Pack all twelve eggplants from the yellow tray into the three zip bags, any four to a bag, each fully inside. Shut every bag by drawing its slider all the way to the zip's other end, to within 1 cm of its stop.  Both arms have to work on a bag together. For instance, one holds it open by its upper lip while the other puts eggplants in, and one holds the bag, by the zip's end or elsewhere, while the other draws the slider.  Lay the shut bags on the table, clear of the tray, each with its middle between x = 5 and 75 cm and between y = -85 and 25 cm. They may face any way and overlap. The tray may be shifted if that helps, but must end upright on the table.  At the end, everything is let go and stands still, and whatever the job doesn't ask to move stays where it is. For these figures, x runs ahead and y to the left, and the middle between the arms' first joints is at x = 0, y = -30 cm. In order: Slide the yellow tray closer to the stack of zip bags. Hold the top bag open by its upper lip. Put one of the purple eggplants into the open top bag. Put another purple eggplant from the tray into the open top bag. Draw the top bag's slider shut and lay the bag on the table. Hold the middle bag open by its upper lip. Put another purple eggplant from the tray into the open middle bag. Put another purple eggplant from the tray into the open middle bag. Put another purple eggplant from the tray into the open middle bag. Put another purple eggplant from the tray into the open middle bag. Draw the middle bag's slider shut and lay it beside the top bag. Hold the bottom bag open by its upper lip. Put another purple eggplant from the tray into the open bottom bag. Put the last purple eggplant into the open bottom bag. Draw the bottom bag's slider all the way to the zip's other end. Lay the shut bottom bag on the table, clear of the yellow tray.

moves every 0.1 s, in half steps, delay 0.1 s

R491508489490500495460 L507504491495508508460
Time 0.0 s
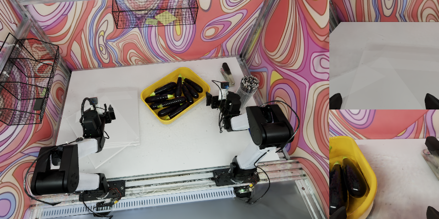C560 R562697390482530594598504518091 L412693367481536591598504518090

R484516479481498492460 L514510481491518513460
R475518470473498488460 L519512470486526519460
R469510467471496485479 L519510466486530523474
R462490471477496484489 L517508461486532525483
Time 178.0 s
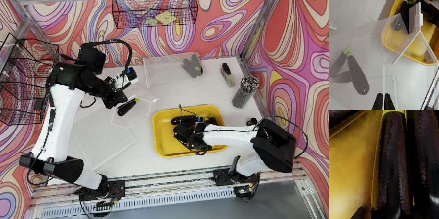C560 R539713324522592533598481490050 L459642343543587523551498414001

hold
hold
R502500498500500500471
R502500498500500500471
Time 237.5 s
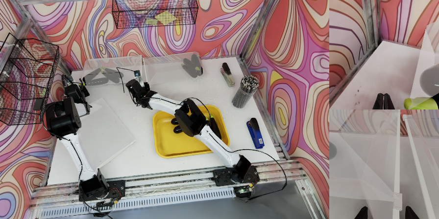C560 R458708413483547587598499520043 L362705411454529584588501548000

R500494500
R500494500
R498490502
R498490502
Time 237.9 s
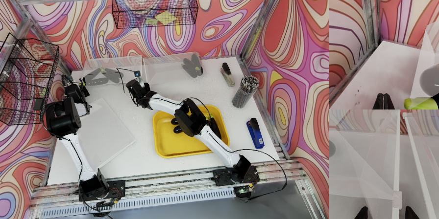C560 R458708413483547587598498520043 L362705411454529584588501548000

R498490502
R490482503504490504500 L508500503500506500500
R483474507508482505500 L516498505500512500500
R481476506506478503500 L520498506500514500500
R481476508504476502500 L520498506500516500500
R487476511502482504500 L520498506500514502500
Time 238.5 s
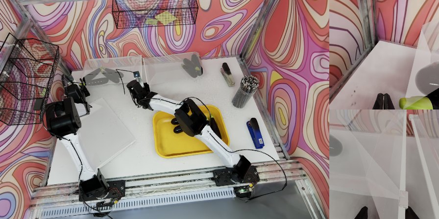C560 R456708412478546586597498526043 L364705412457529585589500545000

R495480510502488504500 L520498504500514502500
R500482504502492504500 L518498502500512502500
R504484498 L520498502500512502500
R503484494 L520498502500512502500
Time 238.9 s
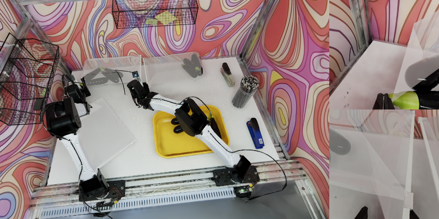C560 R454707412473545585595499531043 L366705413461529587591500541000

R501482494 L522498502500514502500
R500482496 L516498499500510502500
R500484496502498502500 L514500499500508502500
R498484498 L510500497
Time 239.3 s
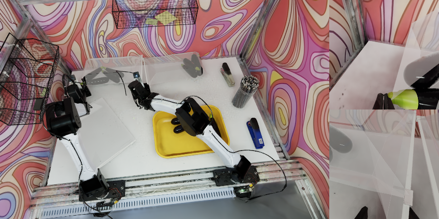C560 R456707411473545585595499531043 L367705413464529589593500538000

R496486500 L508498497
R496486500 L508498497
R496486500 L508498497
R496486500 L508500497
R496486500 L506498497
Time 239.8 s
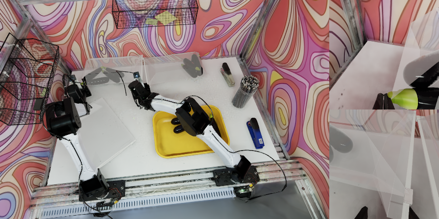C560 R456707411473545585595499531043 L368705413465529589593500537000

R496486500 L504498498
R496488500
R498492500
R498498500
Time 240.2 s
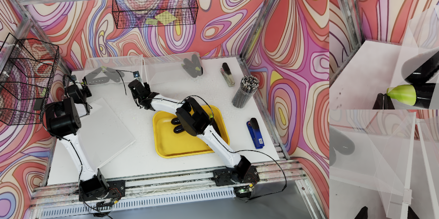C560 R456705411473544585595499531043 L369705413467529590594500535000

hold
R498506498
R500506498
R500506500
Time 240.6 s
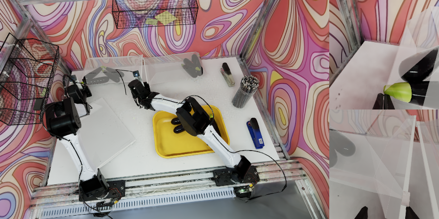C560 R455705411472544585595500531043 L369705413467529590594500534000

R500504500
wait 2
R508486481 L512494475500502502540
R513468461 L524488452497506506540
R517444445500496500500 L537486443491512513525
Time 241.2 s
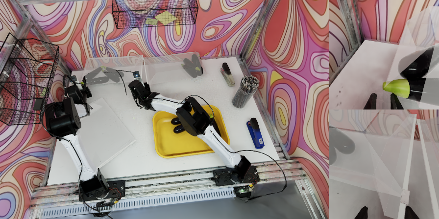C560 R456706409472546584595499532043 L370706410467530590594501534027

R511414445504494502500 L542482454488518519500
R505418462506494505500 L539486471488520519500
R513430465506484501500 L548498478482524521500
R522450460505474494500 L562510483476528524500
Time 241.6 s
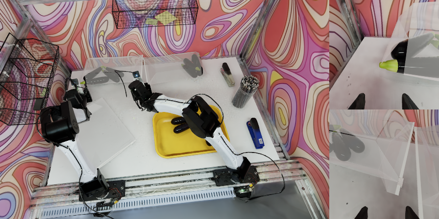C560 R458693400468544584593499536043 L374701402470531590595510529039

R536474451501464488500 L577518487470534525500
R540472453503458488500 L585520491466536527500
R546474456505454490500 L583520493464536527500
R554480459505454488500 L581524491463536529500
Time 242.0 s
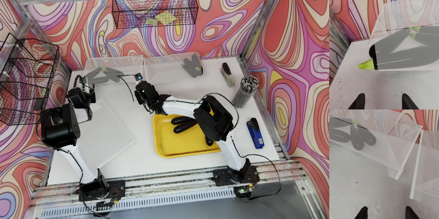C560 R464689390456547576585494552043 L385698401478536591596525513039

R558492459505452488500 L581524493461536529500
R556498457505450486500 L581524493461536529500
R554506453503450486500 L581518497461536529500
R555508451503448486500 L578508501465536529500
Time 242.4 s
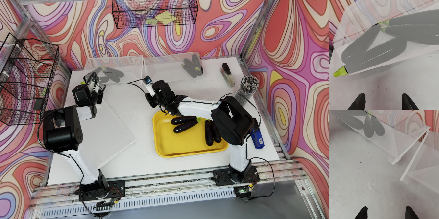C560 R475687383444550566571488569043 L398699401488547587591540491039

R557512449503448486500 L574504502465534531500
R559514447501446486500 L572504498465534531500
R563518443499446484500 L571506496463534533500
R566524439498446482500 L571508494463534533500
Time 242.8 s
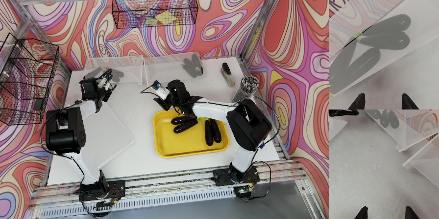C560 R486686376433552553552483583043 L411697402496557582581550469039

R568532436496446482500 L569506494463532533500
R570538432494446479500 L569506492463532533500
R570540432492446479500 L569510490461532533500
R573540428492446481500 L567518488459532533500
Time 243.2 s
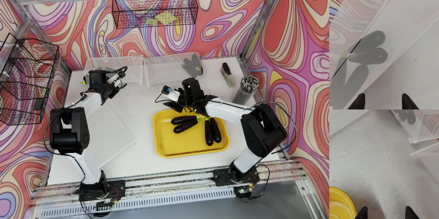C560 R497686369427556538530477592043 L424692404501565576564558450039

R573540428490446481500 L565528488459532533500
R575540426488446481500 L566544486455530532500
R575538426488448481500 L564554483453530534500
R575532428487448483500 L564554483453530534500
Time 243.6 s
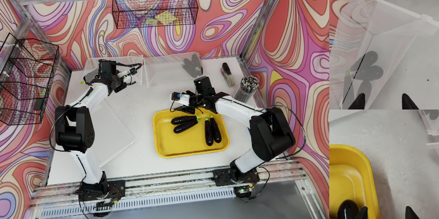C560 R509689363426563522507475596043 L436686406502572569545561435039

R572518434489448485500 L564550485457530534500
R570510438491448487500 L561550487457530534500
R570512440489450489500 L557558491459528533500
R564518437485454489500 L551564492461526531500
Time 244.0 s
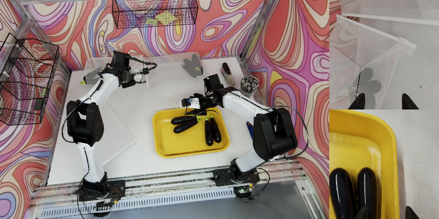C560 R521691358429570508484473595043 L449685409502579561524559423039

R549522444481464492500 L531570487464518525500
R537524449478472494500 L519576486468512519500
R528520456478478496500 L509576487473506514500
R525516464480484498500 L509572493477504512500
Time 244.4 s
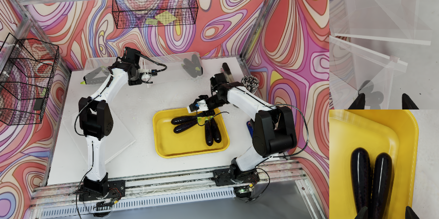C560 R529692354433574498466472590043 L456688410499584554510554416039

R521514470480488498500 L508568497481504508500
R519514472480490498500 L508562497483504509500
R516512475478492498500 L510560495483504507500
R516512477478494498500 L512556497483502507500
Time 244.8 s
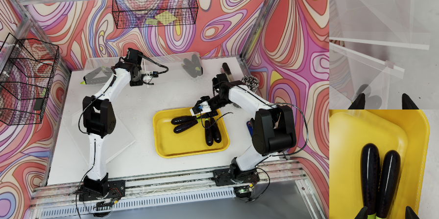C560 R532692352434575494460472587043 L457692411498586552508552415039

R518514477478496498500 L510558497484502505500
R518514475478496496500 L508560495483502507500
R514514477478498496500 L505558490484502505500
R510514479478498498500 L503552488484502505500
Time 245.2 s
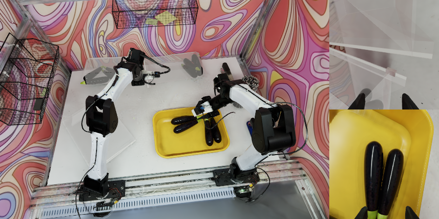C560 R533692351435575492457472586043 L459694413498586552506552415039

R510514481478500498500 L501548488484500505500
R510516483478502498500 L501546488486500505500
R510514483478502498500 L501546488486500505500
R508512483480502498500 L501548486484500505500
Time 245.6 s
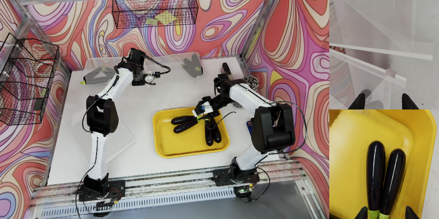C560 R534693351435576490456474586043 L459694413497586551506551414039

R503504484484502499500 L501544488486500503500
R501500488490502499500 L499530490490500501500
R499498494 L499510494
hold
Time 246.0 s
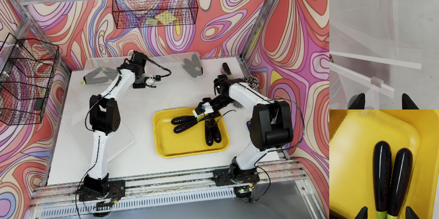C560 R535694349436575485456480588043 L459700411496589546504546411039

hold
hold
L500496502
L502496502
L502496500
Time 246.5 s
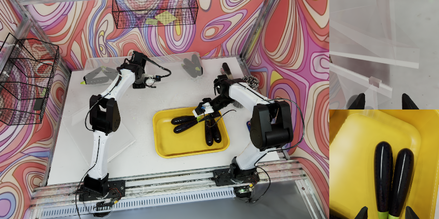C560 R535694349436575484456481588043 L459700411496589545504545411039

L502496500
hold
hold
L500496502
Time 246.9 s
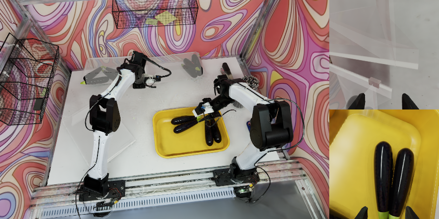C560 R535694349436575484457481588043 L459700411496589545504545411039

L500496502
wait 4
L507508513502508500500
L512516519502514500500
L516524525502518500500
L516530527500518502500
L510532519498514502500
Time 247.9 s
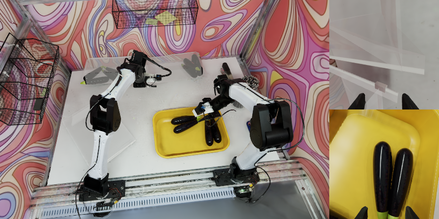C560 R535694349436575485457481588043 L461700413499588547501547412039

L505536510498510504500
L499534506498506504500
L497536508
L496540504496504504500
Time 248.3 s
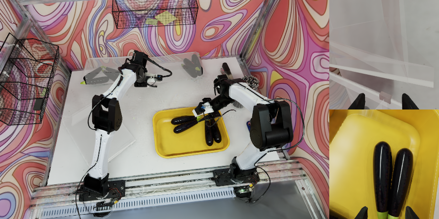C560 R535694349436575485457481588043 L462701416501588548498548412039

L490544499494502503500
L482548494492502503500
L482546494492502503500
L484538495492502503500
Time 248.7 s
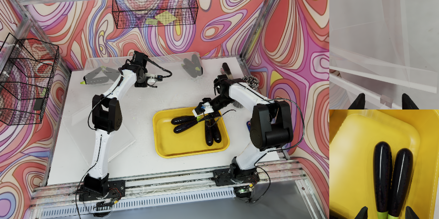C560 R535694349436575485457481588043 L462703416502588548498548412039

L486526499496502504500
L488526499496502504500
L488526499496502504500
L488524499494502503500
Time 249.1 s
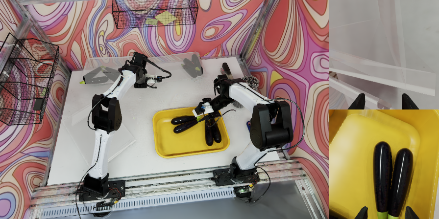C560 R535694349436575485457481588043 L462704416502588548498548412039

L490524497494502503500
L492522497496500504500
L496514498
L498504498
